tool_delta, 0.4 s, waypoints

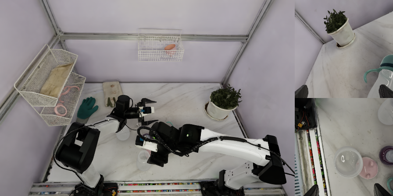R 31 685 257, -48 87 7, 15 0 99, 70. L 55 672 477, 96 19 22, 10 51 -85, 90. Camera 870, 2 76 65, 100 -2 0

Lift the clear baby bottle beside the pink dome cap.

R503503529500500500501 L500500500500500500501
